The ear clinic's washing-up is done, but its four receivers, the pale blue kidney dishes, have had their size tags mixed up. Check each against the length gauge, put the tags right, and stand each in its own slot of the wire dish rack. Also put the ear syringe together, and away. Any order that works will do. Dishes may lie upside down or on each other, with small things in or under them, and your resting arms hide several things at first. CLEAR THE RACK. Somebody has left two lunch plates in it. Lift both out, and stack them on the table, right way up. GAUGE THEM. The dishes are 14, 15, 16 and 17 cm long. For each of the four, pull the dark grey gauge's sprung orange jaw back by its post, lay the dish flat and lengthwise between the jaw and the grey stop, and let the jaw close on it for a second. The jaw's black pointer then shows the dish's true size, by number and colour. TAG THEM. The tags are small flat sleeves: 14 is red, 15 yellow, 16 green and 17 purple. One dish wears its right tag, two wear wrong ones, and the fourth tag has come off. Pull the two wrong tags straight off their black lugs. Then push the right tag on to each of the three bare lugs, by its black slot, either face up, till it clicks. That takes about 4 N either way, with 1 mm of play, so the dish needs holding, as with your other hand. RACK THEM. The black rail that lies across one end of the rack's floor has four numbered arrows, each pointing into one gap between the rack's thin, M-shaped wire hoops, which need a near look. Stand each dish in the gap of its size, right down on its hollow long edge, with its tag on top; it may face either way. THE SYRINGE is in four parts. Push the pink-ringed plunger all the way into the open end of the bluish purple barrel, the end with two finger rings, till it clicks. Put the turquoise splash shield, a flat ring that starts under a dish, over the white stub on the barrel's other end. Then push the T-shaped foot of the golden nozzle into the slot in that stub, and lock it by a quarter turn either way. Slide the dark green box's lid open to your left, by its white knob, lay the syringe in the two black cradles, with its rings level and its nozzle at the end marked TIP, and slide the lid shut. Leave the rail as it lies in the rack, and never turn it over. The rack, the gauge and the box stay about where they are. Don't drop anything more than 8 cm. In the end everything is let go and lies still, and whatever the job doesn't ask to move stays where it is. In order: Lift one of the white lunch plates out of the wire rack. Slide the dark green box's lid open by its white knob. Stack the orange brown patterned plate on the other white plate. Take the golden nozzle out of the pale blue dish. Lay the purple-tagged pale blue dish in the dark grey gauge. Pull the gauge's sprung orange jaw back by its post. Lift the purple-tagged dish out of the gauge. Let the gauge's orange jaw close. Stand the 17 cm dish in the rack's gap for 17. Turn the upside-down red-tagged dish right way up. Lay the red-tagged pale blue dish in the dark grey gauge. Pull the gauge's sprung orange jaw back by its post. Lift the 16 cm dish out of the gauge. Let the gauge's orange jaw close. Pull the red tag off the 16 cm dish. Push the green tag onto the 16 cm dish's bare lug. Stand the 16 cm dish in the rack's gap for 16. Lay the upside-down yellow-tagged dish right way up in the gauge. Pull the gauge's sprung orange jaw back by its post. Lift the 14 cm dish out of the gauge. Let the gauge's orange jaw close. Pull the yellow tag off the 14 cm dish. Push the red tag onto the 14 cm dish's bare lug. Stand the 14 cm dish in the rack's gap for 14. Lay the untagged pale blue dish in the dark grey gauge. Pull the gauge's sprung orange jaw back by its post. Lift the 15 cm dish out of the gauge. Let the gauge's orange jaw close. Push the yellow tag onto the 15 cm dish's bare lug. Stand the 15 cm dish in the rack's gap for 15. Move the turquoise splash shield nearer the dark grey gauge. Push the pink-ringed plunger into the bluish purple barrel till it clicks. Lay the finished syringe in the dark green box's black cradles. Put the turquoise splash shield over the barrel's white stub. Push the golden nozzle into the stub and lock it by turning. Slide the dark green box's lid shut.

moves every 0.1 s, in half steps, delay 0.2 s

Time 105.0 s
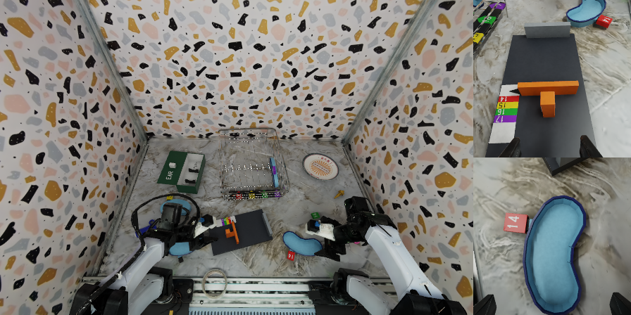C550 R574700318450586507516501599091 L481698321582553519523500403046

R454558530509528502500
R460556519507522501500
R473544512505514496500
R491522518508510496500
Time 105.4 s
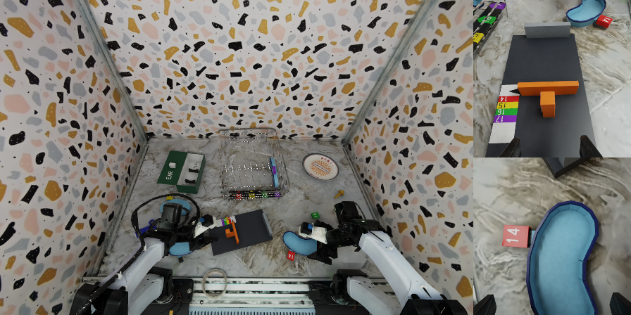C550 R568707316449586507521504598091 L481698321582553519523500403046

R498510522509506495500
R504504521509504495500
R504502518509502495500
R502510517509500495500
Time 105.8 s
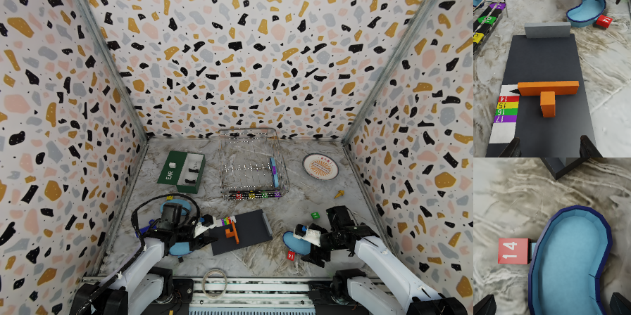C550 R565711316449585509525505597091 L481698321583553519523500403046

R500518520512500494500
R496530522511500496500
R494536528512502497500
R494536521508500496500
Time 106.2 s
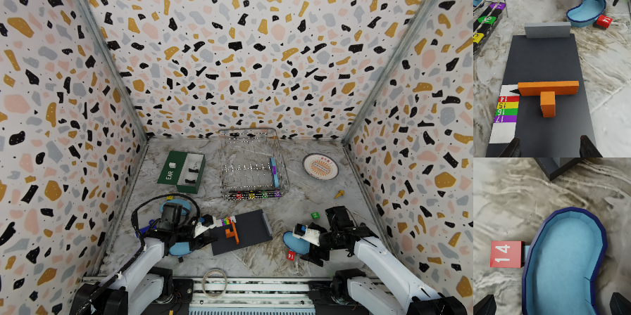C550 R565712317449585511526503596091 L481698321583553519523500403046

R496532512505500496500
R499518512505500496500
R500510513508500496500
R500502513508500496500
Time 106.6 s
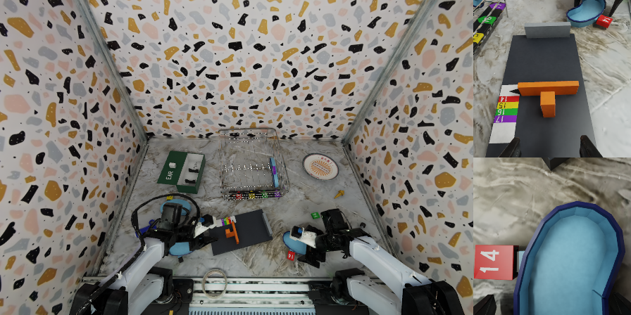C550 R564719317450586510526504596091 L481698321583553519523500403046

R500502510507498498500
R501502508505500496500
R502502507505500496500
R502502507
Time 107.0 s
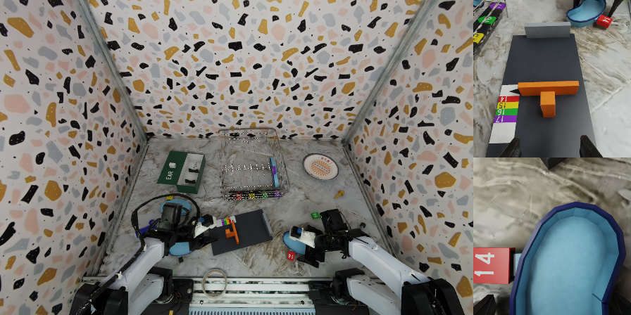C550 R564719318450586511526503596091 L481698321583553519523500403046

R502500504
R502500504503500500465
R500500503503498500465
R500500500500498500481
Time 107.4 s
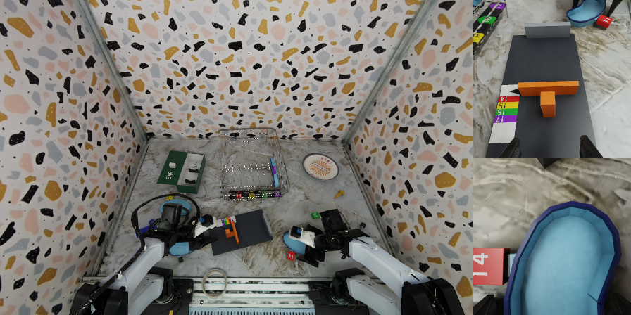C550 R564719318451586512526501596091 L481698321583553519523500403046

R500500497500500500489
R500500497500500500489
R500500497500500500489
R501486493497500500490
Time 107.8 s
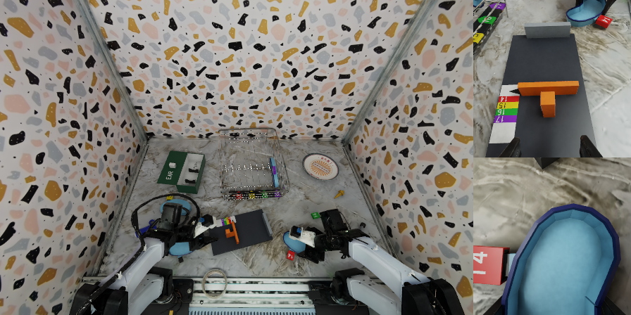C550 R564719319451586513526500596068 L481698321583553519523500403046

R501472488493498499490
R484438498491490498490
R467408513493482499490
R420404547499464502490
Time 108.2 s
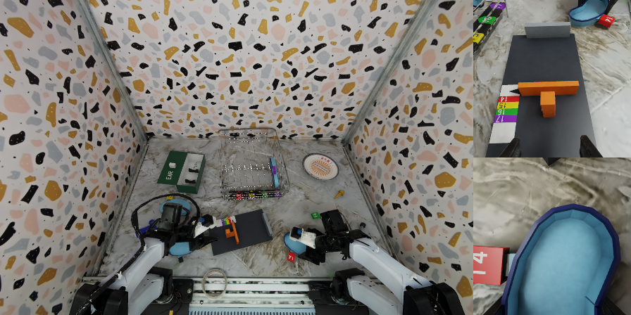C550 R565718317452587511526502597068 L481698321582553519523500403046

R386420566502452504490
R353452568502444504490
R336466570508444506490
R336474555511448511490
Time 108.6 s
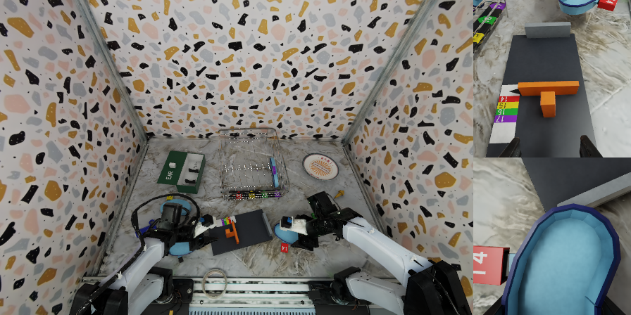C550 R551706324451587500505503600068 L481698321582553519523500403046

R341482541511454511490
R383490523505468509490
R417494509501478508490
R457488507501488508490
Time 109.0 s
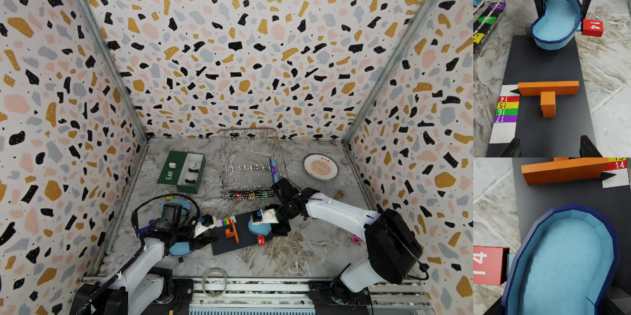C550 R526706331454588487477502597068 L481698321582553519523500403046

R474482508501494508490
R481480508501496508490
R483480509501498508490
R483482509501498508490
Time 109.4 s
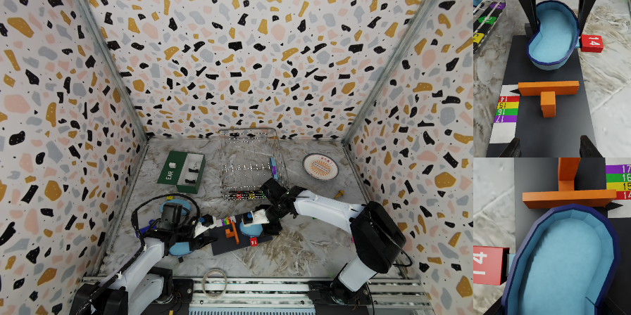C550 R520707331455588484470502596068 L481698321582553519523500403046

R485482509501498508490
R487486507499498507490
R490492503
R496498499
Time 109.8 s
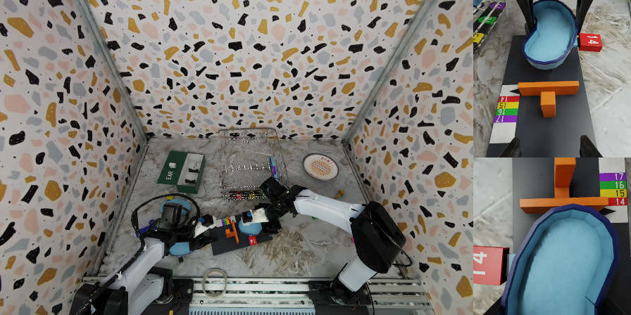C550 R519705332453587485470501595068 L481698321582553519523500403046

hold
hold
hold
hold
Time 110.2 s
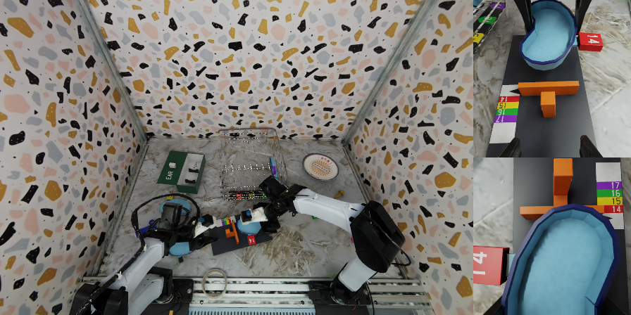C550 R517704332451586484469501595068 L481698321582553519523500403046

L515506514501498498500
L529512525504494498500
L551516539506490495500
L564522545509488492500
L554538522500492497500
